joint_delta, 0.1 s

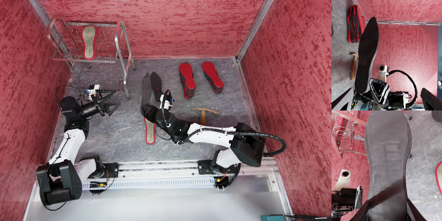R joints 62 82 43 18 19 75, 253 49 197, 71 63 -32, 3 -49 -87, 50. L joints 8 60 27 33 72 -91, 275 186 265, 45 -89 -1, 2 0 100, 94. Camera -148 -24 955, 46 -2 -89, -4 -100 1

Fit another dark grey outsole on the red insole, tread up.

R564454453675529632485 L500500500500500500501
